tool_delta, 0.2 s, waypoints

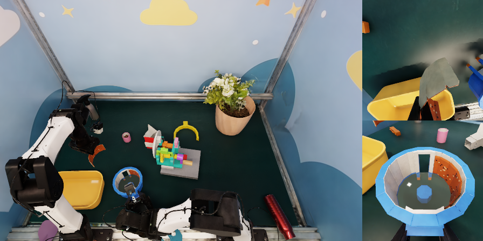R -195 840 268, -43 50 75, 87 0 50, 38. L -398 757 433, 0 100 0, 96 0 -28, 3. Camera 898, 0 77 63, 100 0 0

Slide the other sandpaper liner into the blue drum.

R500500500500500500462 L486538487500501468497
